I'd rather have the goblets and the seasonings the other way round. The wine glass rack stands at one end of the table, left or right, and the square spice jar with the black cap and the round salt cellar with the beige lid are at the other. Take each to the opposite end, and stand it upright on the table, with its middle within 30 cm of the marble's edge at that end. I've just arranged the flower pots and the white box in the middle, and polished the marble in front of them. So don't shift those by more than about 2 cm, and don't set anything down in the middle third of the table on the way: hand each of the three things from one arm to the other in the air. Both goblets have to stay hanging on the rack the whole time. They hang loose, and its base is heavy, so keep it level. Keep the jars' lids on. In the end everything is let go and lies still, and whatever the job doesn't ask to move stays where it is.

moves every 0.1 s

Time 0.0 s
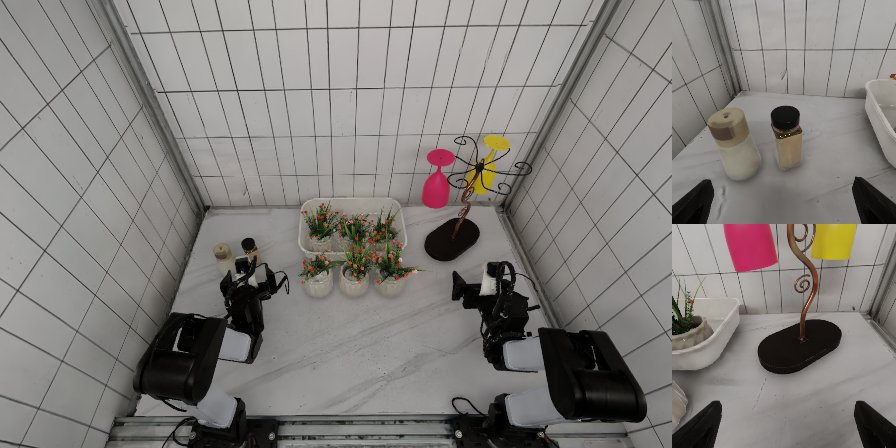C549 R589696375494520598600505505094 L433695380476518595597504524093

L491502501500502500500
L482505503500505500500
L472507504501512499500
L470507505502519499500
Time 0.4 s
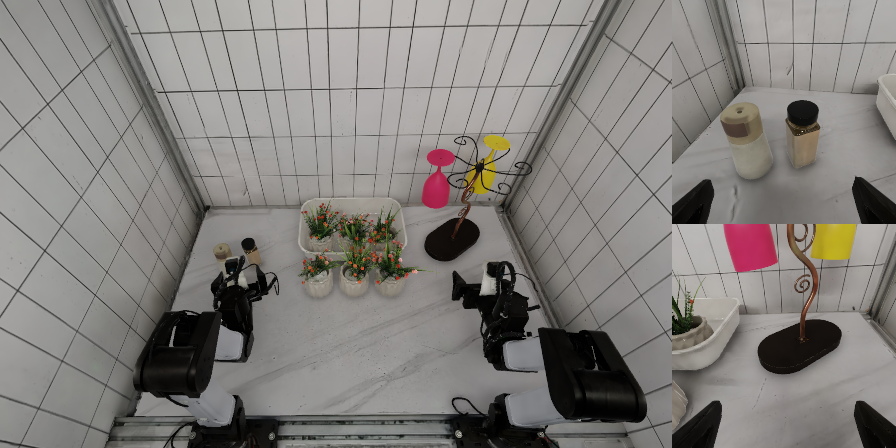C549 R589696375494520598600505505094 L424698381477520595597503522093

L475504507503526499500
L483500509505532499500
L488496511506534500500
L492491512508534501500
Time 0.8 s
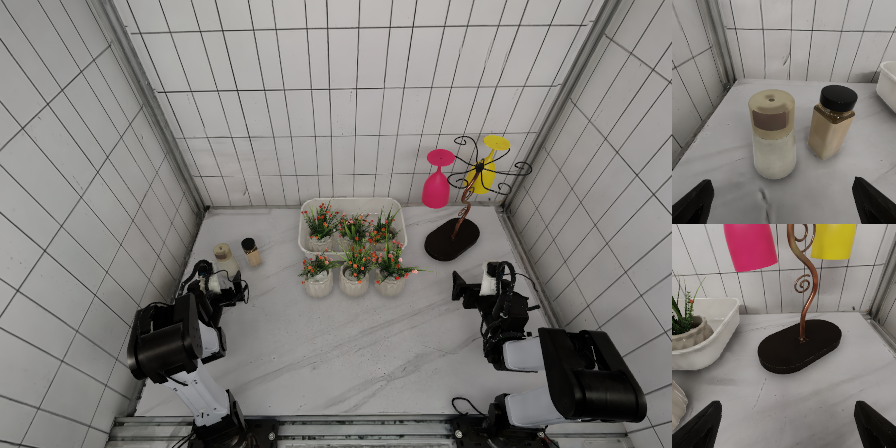C549 R589696375494520598600505505094 L411703382497522597600498504093

L500490509507529502500
L502492506506524502500
L502495504505519502500
L497499503503515501500
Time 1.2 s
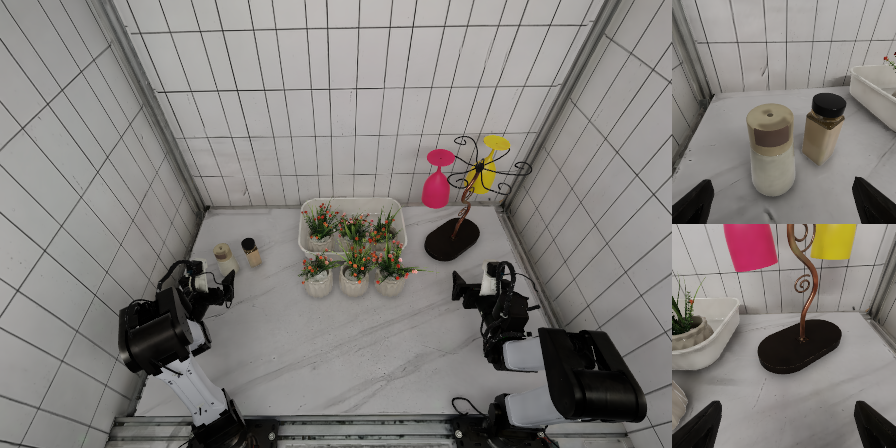C549 R589696375494520598600505505094 L408702384516517597599498484093

L495500502502512501500
L495500501501510501500
L495501501501508501500
L495502501500507500500
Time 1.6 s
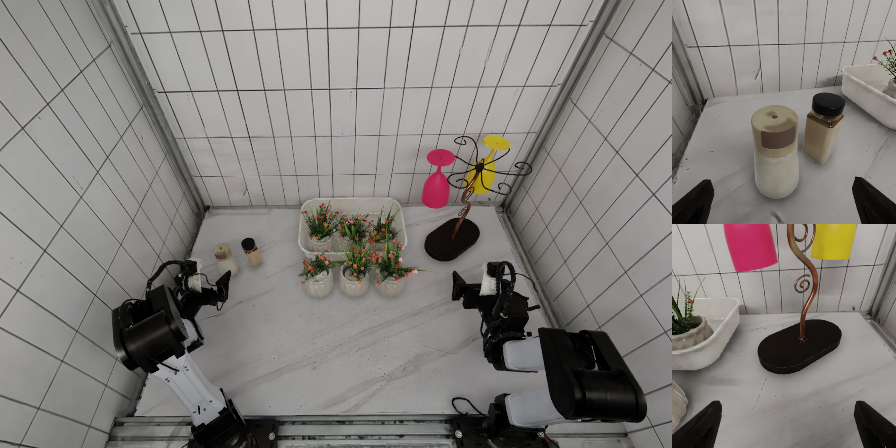C549 R589696375494520598600505505094 L406702384524516596597498476093

L494503502500506500500
L494502502500506500500
L495502501501504501500
L498502500500503501500
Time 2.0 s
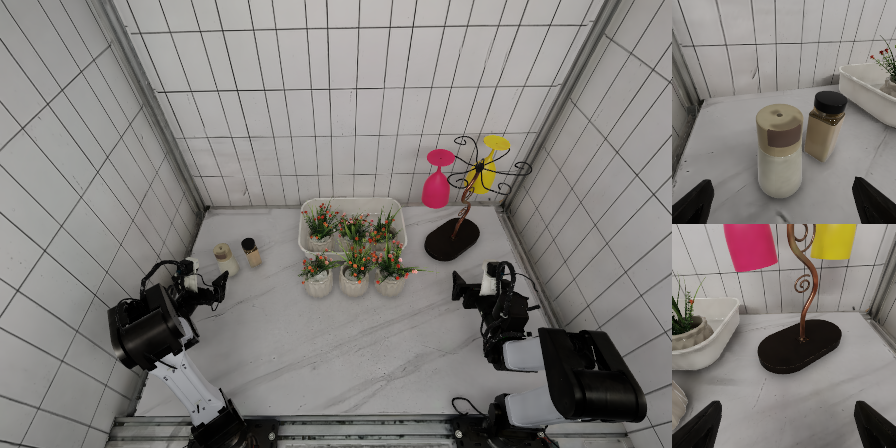C549 R589696375494520598600505505094 L405702385527516595596498473093

hold
hold
hold
hold
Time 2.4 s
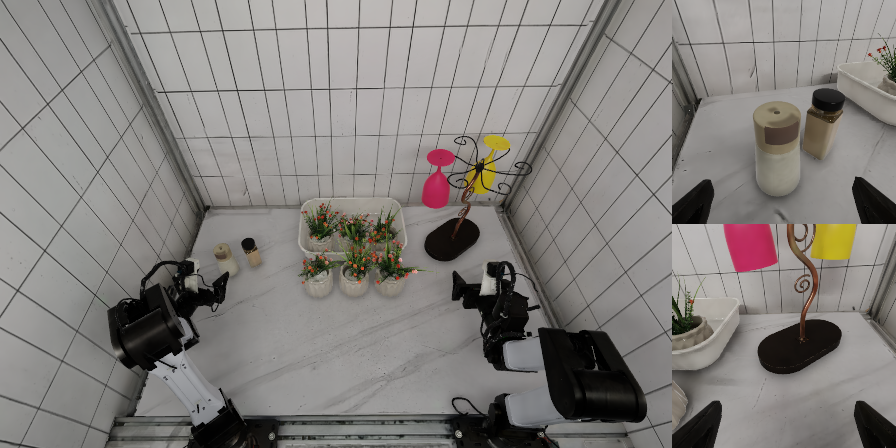C549 R589696375494520598600505505094 L405703385528516595596498472093

L498499501
L498500501
hold
hold
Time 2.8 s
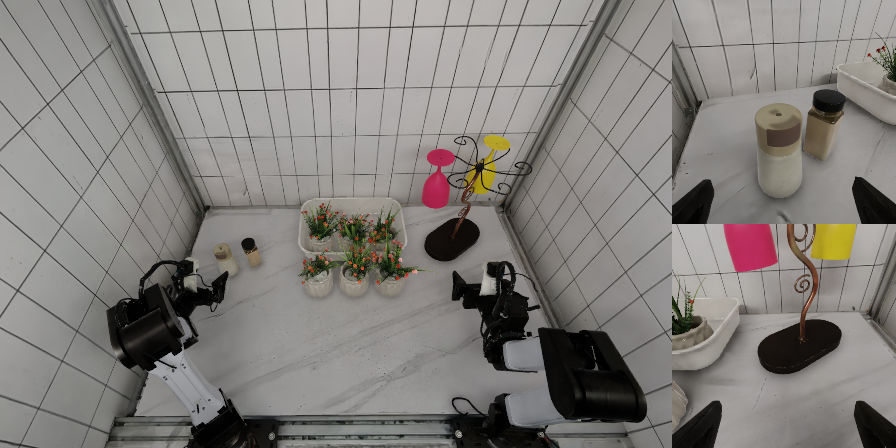C549 R589696375494520598600505505094 L404702385529516595596499471093

hold
hold
hold
L500502506
L501504512
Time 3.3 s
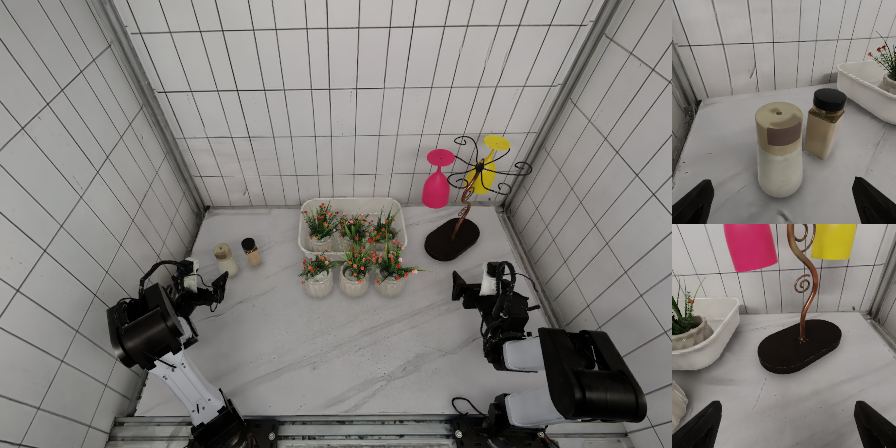C549 R589696375494520598600505505094 L404703385529516594596498471093

L504507523
L506509528
L507507528
L504504524
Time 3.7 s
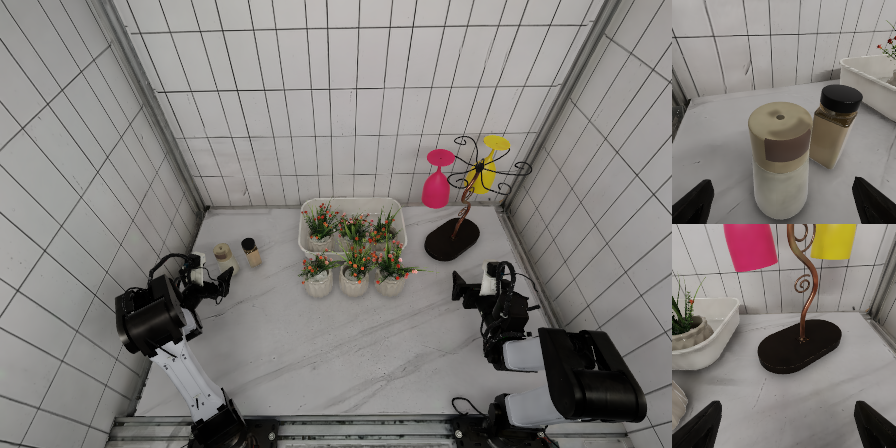C549 R589696375494520598600505505094 L406707393531517594595498469093

L502500520502497500500
L502499518502497500500
L503499515502498500500
L502499513
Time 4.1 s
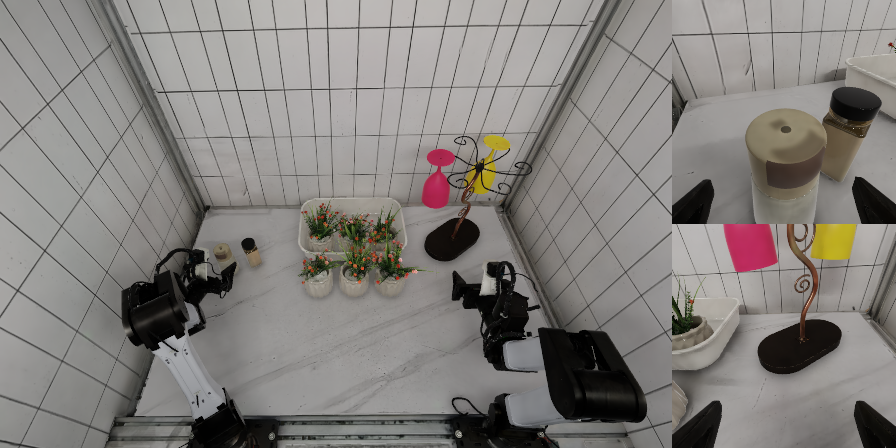C549 R589696375494520598600505505094 L407708398530517594595498470093

L502498512
L502498512
L503498512
L503498511
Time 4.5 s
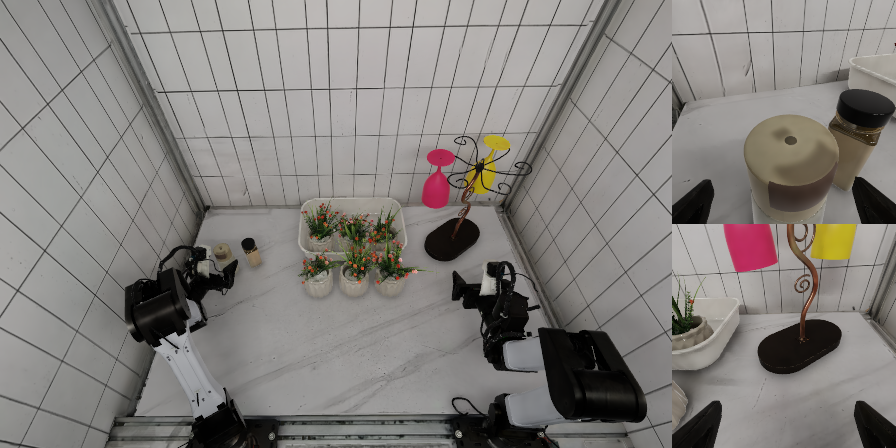C549 R589696375494520598600505505094 L407709400530517594595499470093

L502497507
L502497505
L501496503
L502496503
L502496503
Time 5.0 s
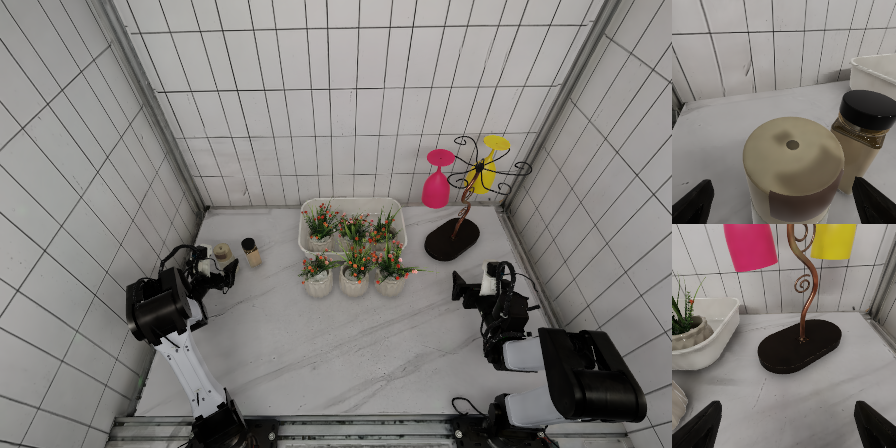C549 R589696375494520598600505505094 L407709401530517594595499470093

L502496503
L502496503
L501498502
hold
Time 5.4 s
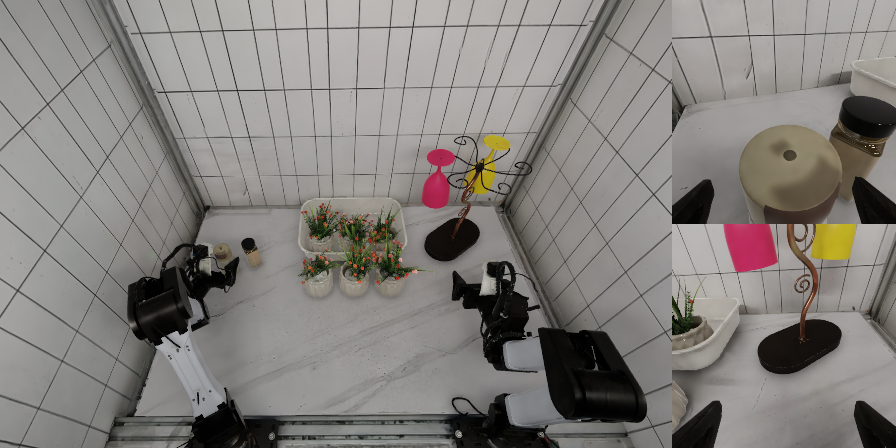C549 R589696375494520598600505505094 L408708402529516594596499471093

hold
hold
hold
hold
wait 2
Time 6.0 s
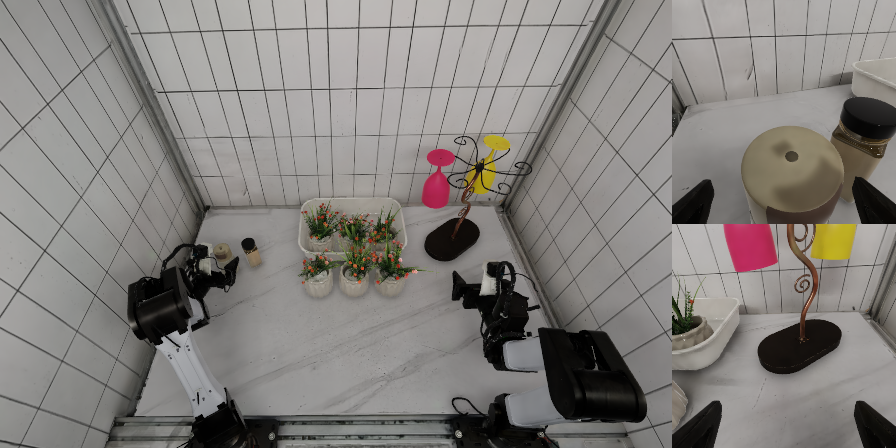C549 R589696375494520598600505505094 L407708402528516595596499472093

L500500500500500500460
L500500500500500500460
L500500500500500500460
L500500499500500500460
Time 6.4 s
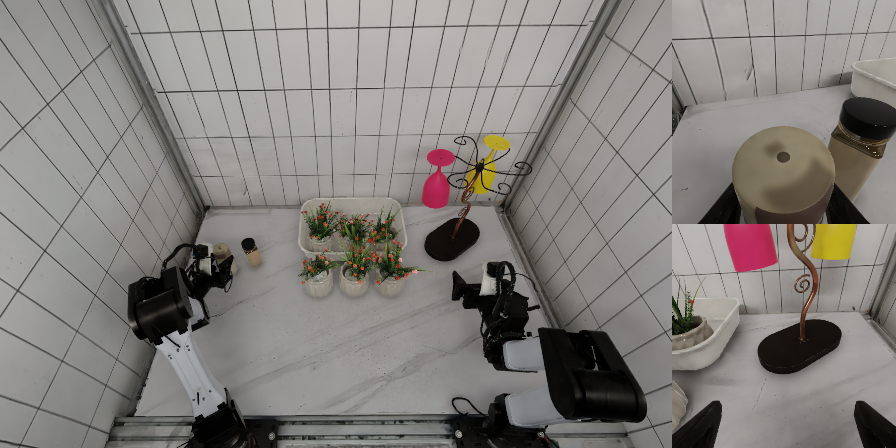C549 R589696375494520598600505505094 L408708402528516595596499471052

L500500499500500500460
L500500499500500500460
L500500499500500500460
L500500499
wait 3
R495495492500497500500 L502488498
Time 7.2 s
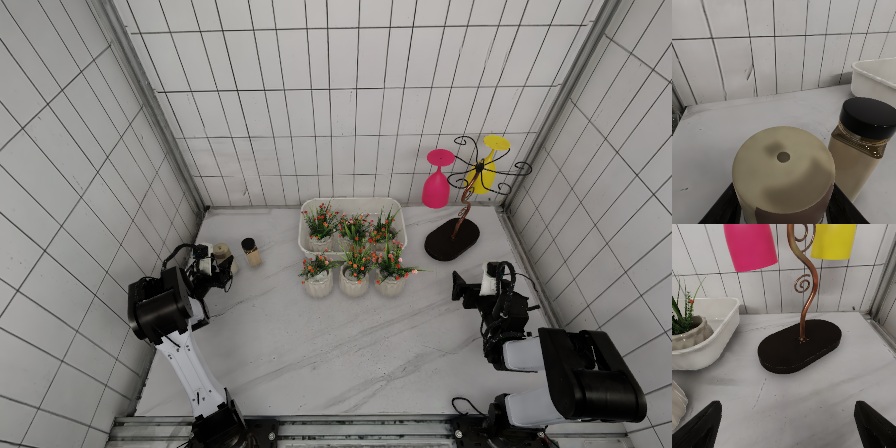C549 R589696375494520598600505505094 L408708402528516595596499471052

R489491484500494500500 L503476495
R484488478499490500500 L511467487500504500490
R482490478498486499500 L518459480501508500490
R481497479495484499500 L523452476503512501490
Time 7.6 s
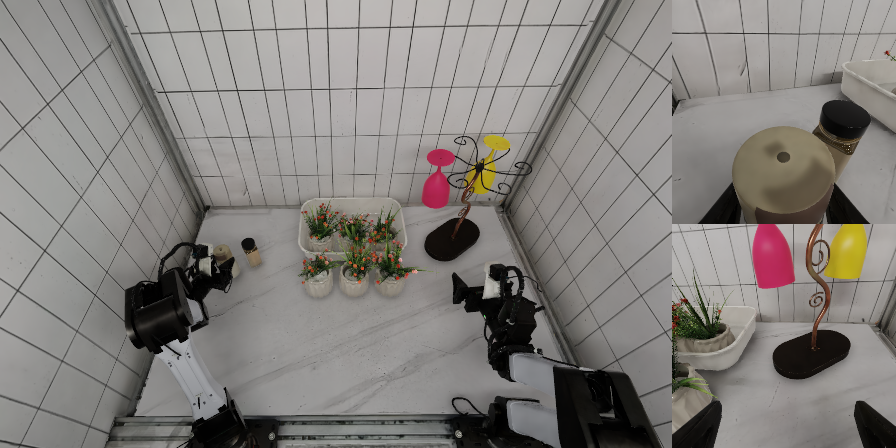C549 R585689369485515598599504514094 L411705398531519593595494469052

R484507484493486499500 L520457482505511502490
R483509484493486499500 L523461479505513503490
R480508483493484499500 L525466475505515503490
R478502480495483498500 L530465469504517502490
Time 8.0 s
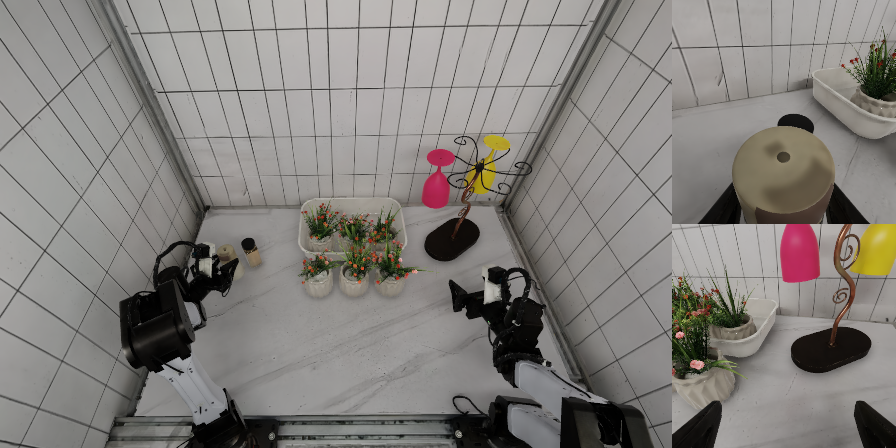C549 R581688365473519594596504527094 L418697391541519589591493459052

R482500484496485498500 L524466475506515503490
R481500485496485499500 L526466474506515503490
R480500485495484499500 L528469472505516503490
R477493485497482499500 L533470466505518502490
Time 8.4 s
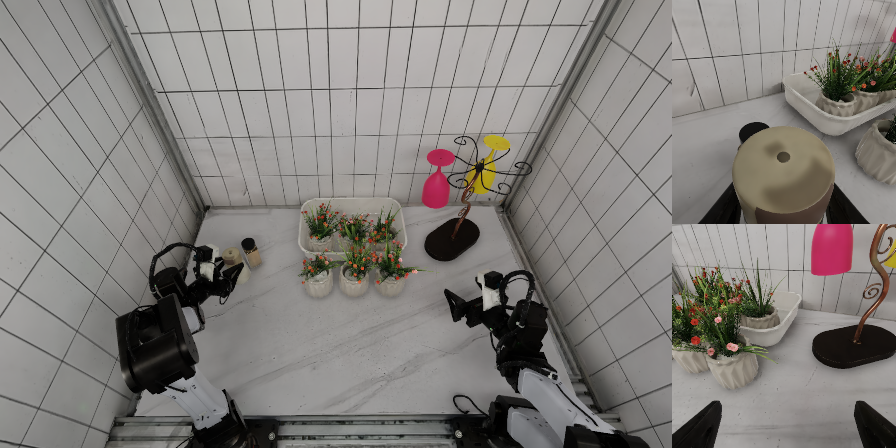C549 R576689360460522589592505540094 L425691384552518584585494448052

R481490488499485498500 L527472473505515502490
R480490489499485498500 L529475472505516502490
R479491487498484498500 L532478470504517501490
R477489486499483499500 L538477465504519501490
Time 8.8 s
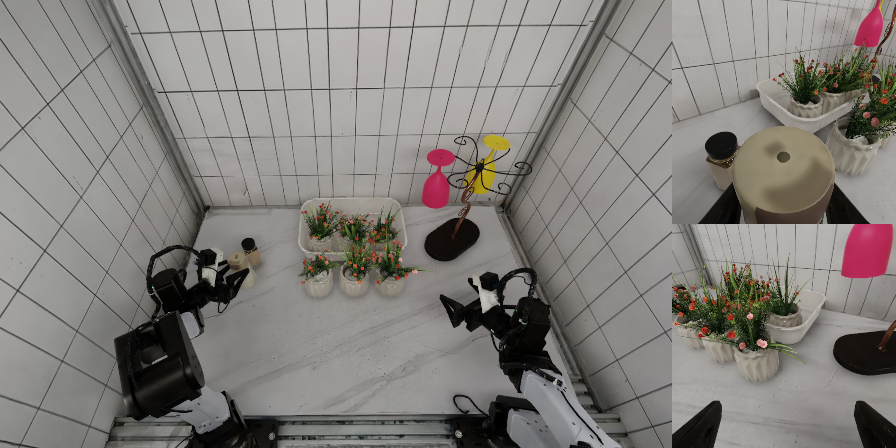C549 R571686356448524582585504552094 L432686376561517577579495439052

R481489489500486499500 L532479470504516501490
R480490488500485499500 L535481470504517501490
R477490487499484499500 L537484468503518501490
R474487486500482498500 L542485464503519500490
